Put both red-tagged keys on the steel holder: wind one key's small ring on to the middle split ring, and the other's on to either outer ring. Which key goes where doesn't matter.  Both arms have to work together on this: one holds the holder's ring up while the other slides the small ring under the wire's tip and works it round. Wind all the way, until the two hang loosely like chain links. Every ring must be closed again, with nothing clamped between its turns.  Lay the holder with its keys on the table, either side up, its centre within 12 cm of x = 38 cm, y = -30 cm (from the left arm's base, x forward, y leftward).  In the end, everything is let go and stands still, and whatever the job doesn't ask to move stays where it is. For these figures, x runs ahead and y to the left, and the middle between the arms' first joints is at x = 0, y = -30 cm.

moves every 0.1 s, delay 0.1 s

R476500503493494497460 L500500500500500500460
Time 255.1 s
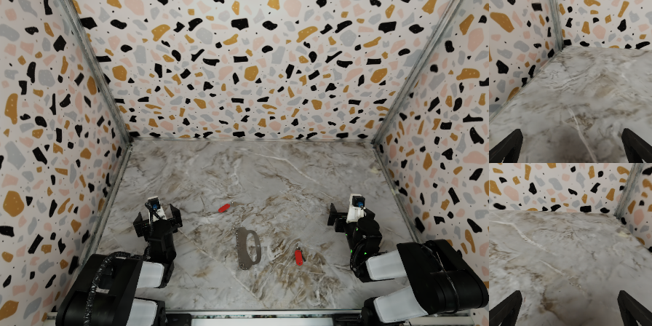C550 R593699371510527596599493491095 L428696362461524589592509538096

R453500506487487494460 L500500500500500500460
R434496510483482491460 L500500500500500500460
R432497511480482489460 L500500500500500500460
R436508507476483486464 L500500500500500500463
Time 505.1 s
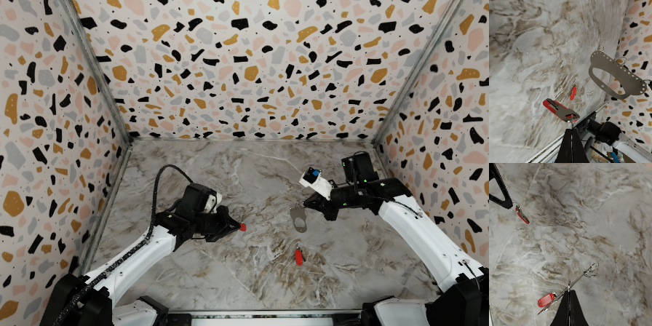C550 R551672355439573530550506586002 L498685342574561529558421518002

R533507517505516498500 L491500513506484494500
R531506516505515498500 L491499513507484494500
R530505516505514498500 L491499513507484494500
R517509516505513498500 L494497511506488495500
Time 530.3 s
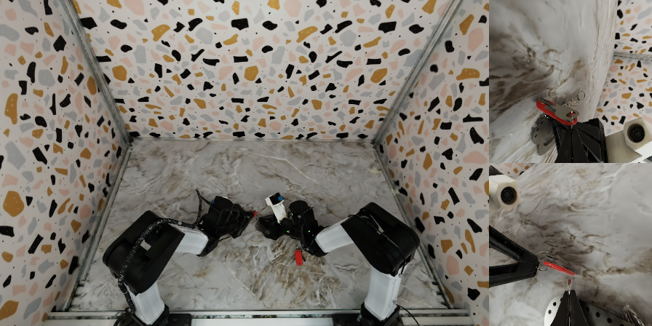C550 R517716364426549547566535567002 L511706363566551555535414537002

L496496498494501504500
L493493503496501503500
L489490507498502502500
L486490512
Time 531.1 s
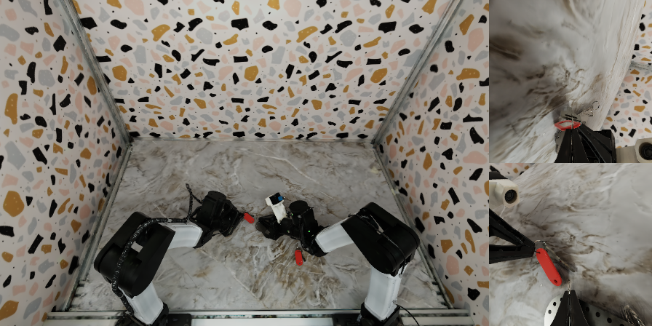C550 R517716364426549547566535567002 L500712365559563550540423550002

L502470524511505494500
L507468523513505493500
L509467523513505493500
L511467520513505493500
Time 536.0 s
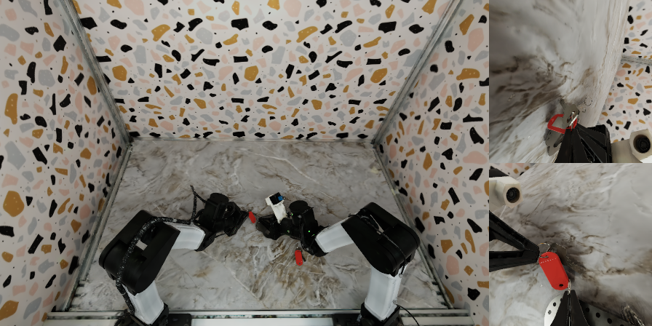C550 R517715365426549547566535567002 L506708365565555553537417542002

L492488505492498492500
L489486509491497490500
L486489512491497490500
L486492512491497490500
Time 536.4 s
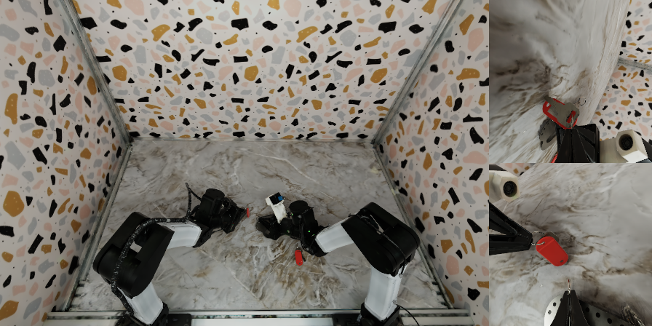C550 R517715365426549547566535567002 L503705368566554552530417548002

L487495512492497491500
L489498511493497491500
L492501509494498493500
L495504507495499495500
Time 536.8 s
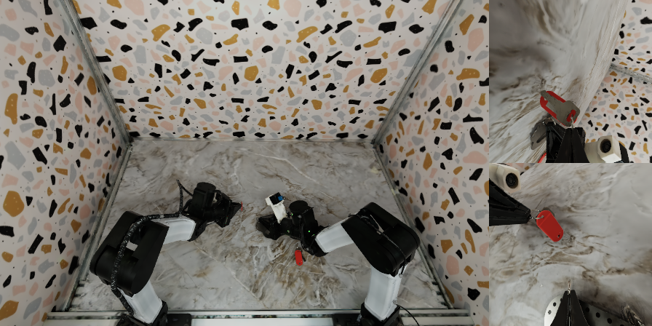C550 R517715365426549547566535567002 L499702371568552552522418553002

L498506504496499497500
L500507502497499498500
L501508500497499498500
L503509499497499498500
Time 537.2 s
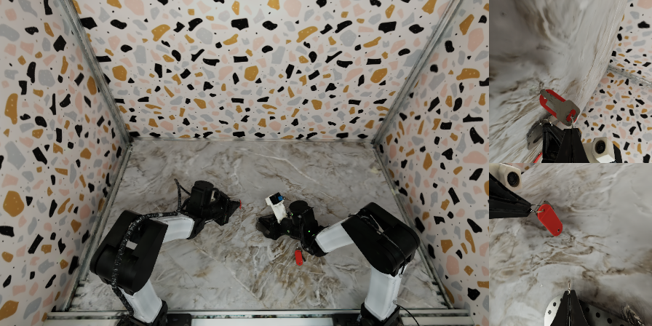C550 R517716365426549547566535567002 L498702372568551552520418554002

L504510497498499498500
L506511496
L507513493
L506515492
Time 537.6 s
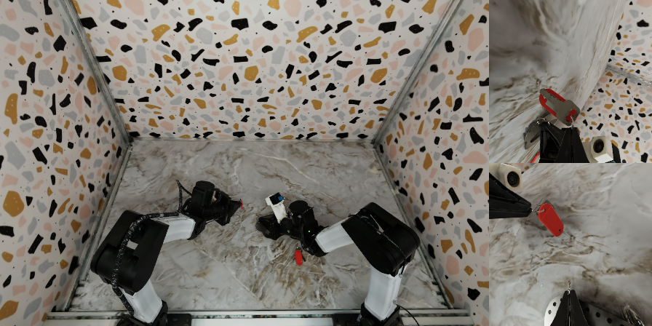C550 R517716365426549547566535567002 L500702371569550552519418553002

L504516491497498500500
L504515492497498500500
L504514492497498500500
L504514492
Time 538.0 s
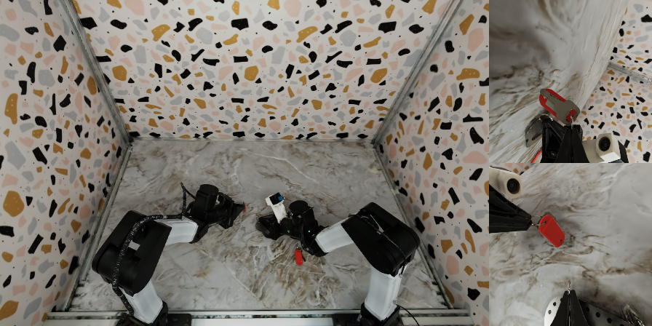C550 R517716365426549547566535567002 L503703369569551552520418554002

L502513494
L501513494
L501513494
L501513494
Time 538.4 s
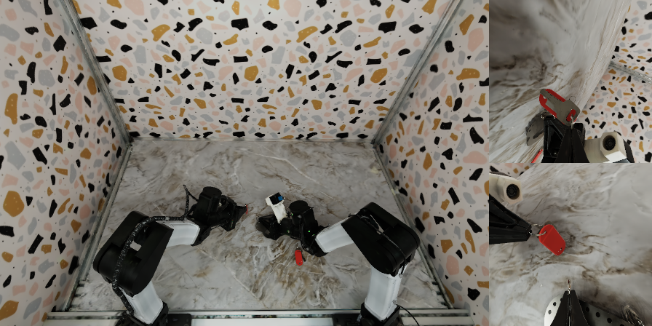C550 R517716365426549547566535567002 L504704367569551552520418554002

L501512494498499500500
L499511496
L498511497
L498511498
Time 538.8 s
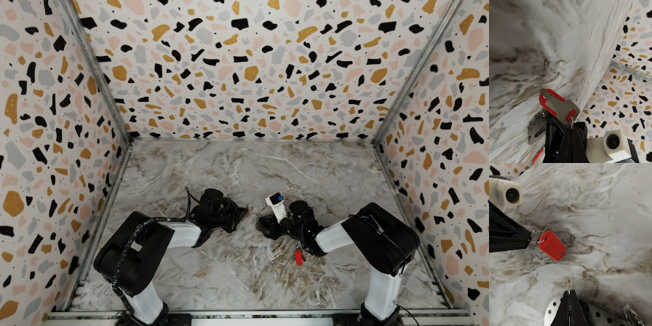C550 R517716365426549547566535567002 L505704366569551552520418554002

L498511498
L498511498
L498510498
L499507499
L499505498
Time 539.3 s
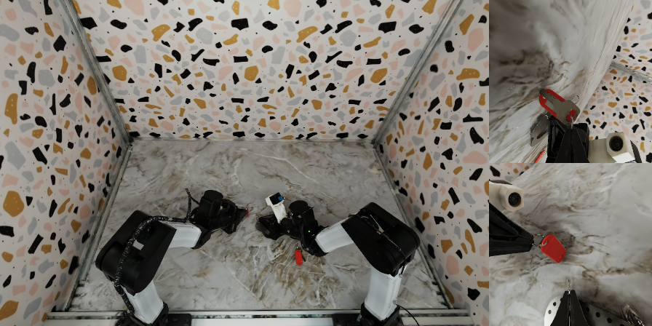C550 R517716365426549547566535567002 L505706366569550552519418555002

L498505498
L498505498
L498505498
L498505498
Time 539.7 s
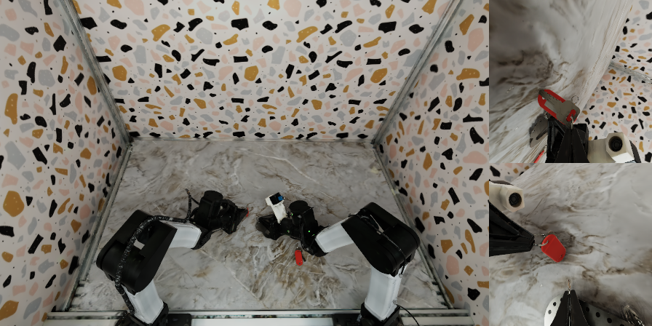C550 R517716365426549547566535567002 L505706366569550552518418554002

L498505498
L498505498
L498505498
L498504498
L499504498
L499504498
L499504498
L499504498
L499504498
L499504498
L499504498
L499504498
L499504498
L499504498499500502500
L500503497500501503500
L501503496501501504500
L503502494502502505500
L504502494503501506500
L502501496504500506500
L501501498505500506500
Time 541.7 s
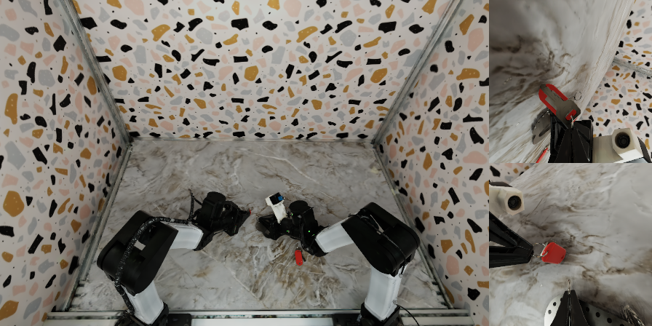C550 R517716365426549547566535567002 L508706364570551550523418553002

L500500499505500506500
L499499500506499506500
L499499500507499506500
L506489504511501503500
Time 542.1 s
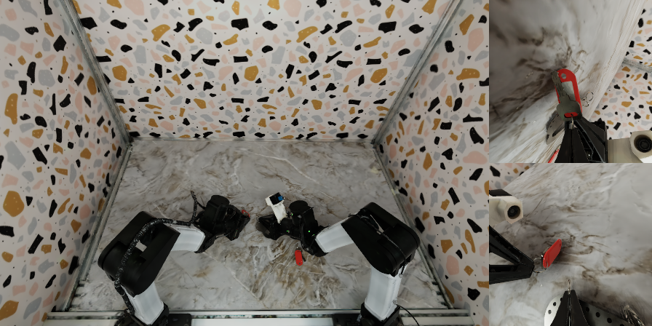C550 R517716365426549547566535567002 L506712360564560548530423556002

L512478509514502499500
L514475511514503497500
L513475511513502496500
L513475511513502496500
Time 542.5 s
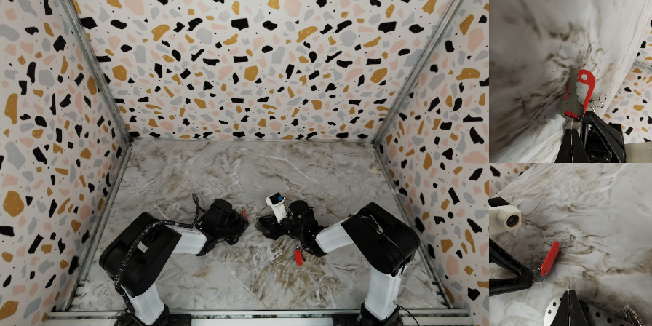C550 R517716365426549547566535567002 L507714358562562548535423554002

L512475512512502495500
L511474512512502494500
L510474513512502494500
L510473513512502494500
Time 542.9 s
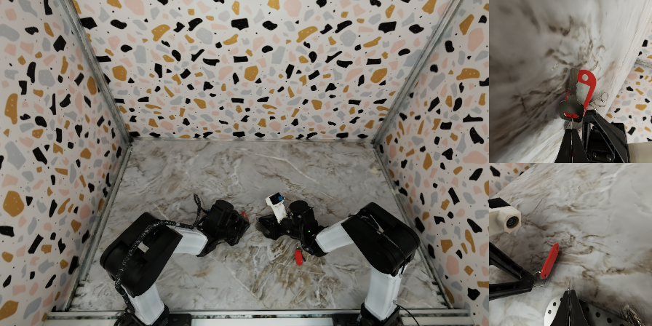C550 R517716365426549547566535567002 L507714358562562548536424554002

L511473514512502494500
L511473514511501493500
L510474514511501493500
L509476512509500494500
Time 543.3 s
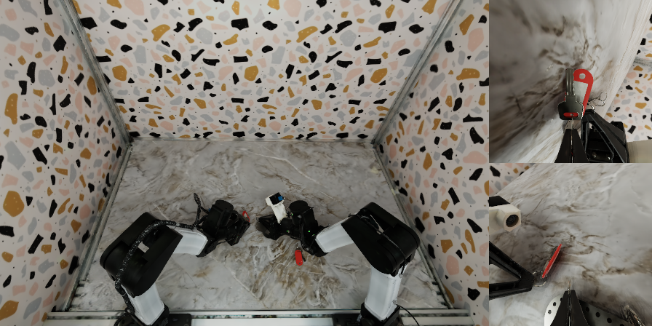C550 R517716365426549547566535567002 L508713359563560549535421550002

L507480510507500495500
L506484508505500496500
L504487506504500497500
L503491503503500498500
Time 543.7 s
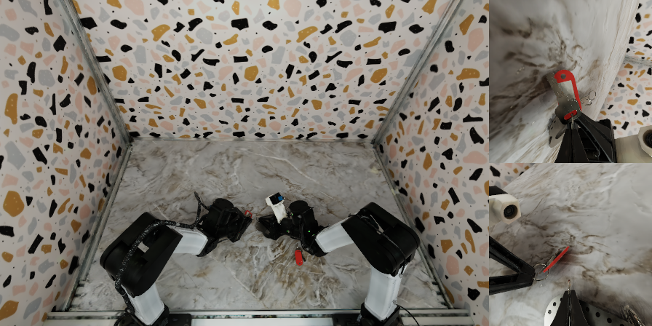C550 R517716365426549547566535567002 L509709361565555552533417546002

L501495501
L500498500
hold
hold
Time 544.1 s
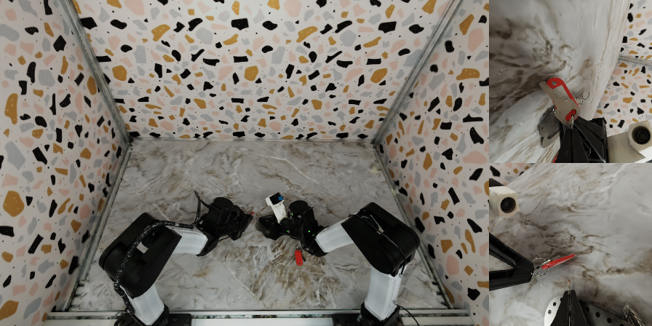C550 R517716365426549547566535567002 L510707362566553553532416544002

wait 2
L500501499
L501501500
R502500500 L502502500
R503500500 L503503500
R504500501 L505504501
R505500500 L506505501
R505500499 L507507502
